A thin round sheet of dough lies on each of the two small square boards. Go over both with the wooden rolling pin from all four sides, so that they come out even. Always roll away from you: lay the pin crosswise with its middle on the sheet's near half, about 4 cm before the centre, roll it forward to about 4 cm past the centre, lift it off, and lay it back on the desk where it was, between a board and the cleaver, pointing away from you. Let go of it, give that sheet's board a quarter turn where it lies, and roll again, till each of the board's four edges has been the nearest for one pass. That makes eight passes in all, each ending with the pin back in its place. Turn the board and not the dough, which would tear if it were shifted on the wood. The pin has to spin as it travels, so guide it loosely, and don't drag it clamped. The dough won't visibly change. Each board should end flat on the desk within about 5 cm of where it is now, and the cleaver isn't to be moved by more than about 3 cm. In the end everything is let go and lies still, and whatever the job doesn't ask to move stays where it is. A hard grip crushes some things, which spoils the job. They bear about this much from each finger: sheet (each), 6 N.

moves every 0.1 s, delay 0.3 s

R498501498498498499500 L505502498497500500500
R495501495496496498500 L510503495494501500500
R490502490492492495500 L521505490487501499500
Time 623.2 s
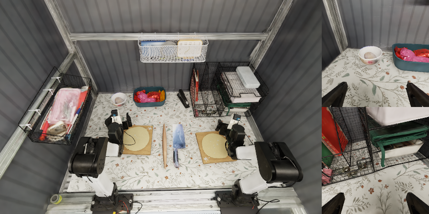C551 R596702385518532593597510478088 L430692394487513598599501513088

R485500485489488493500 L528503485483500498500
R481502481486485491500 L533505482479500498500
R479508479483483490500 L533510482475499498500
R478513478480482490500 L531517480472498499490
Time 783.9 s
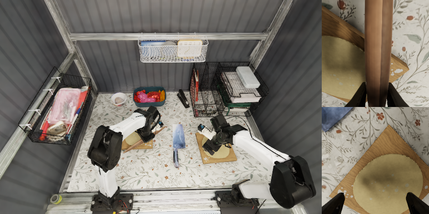C551 R565707351490596526569488572088 L469712363494600506554508416027

L482495511508529499490
L487497512507526499490
L491497512507522498490
L496494512507517497490
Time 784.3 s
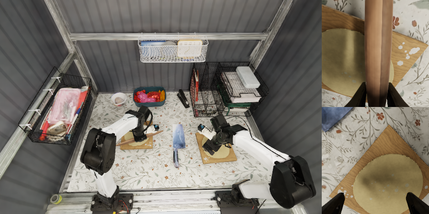C551 R565707351490596526569488572088 L460712365494599509529511405027

L499495510507512497490
L501494508506509496490
L502495508506508496490
L501495508506507495490
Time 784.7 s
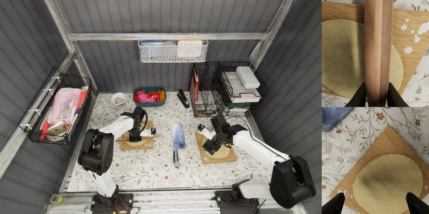C551 R565707351490596526569488572088 L455715366494599511509512401027

L502494508506505495490
L503496507505503496490
L503498506505501496490
L503498506504500496490
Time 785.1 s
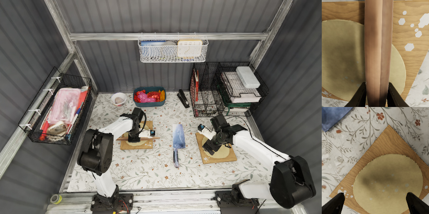C551 R565707351490596526569488572088 L455716367495599513501513401027

L503497506504500496490
L503497506503500496490
L503498506503500496490
L503497506504500496490
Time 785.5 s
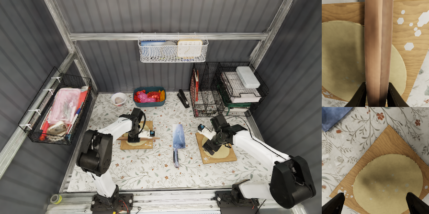C551 R565707351490596526569488572088 L455716367496599514500514401027

L503497506504500497490
L503497506503500498490
L503497506503500498490
L503497506503499498490
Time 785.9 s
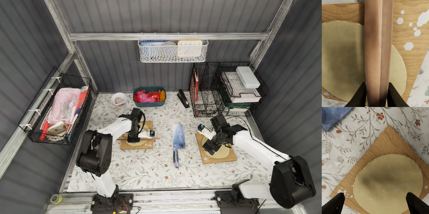C551 R565707351490596526569488572088 L455716367498599514500514401027

L503497506503499499490
L503497506
L502497506
L502498504
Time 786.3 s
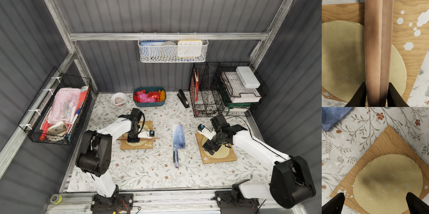C551 R565707351490596526569488572088 L455716367498599515500515401027

L499500495
L498501491496500501490
L498501490496500501490
L498501491496500501490
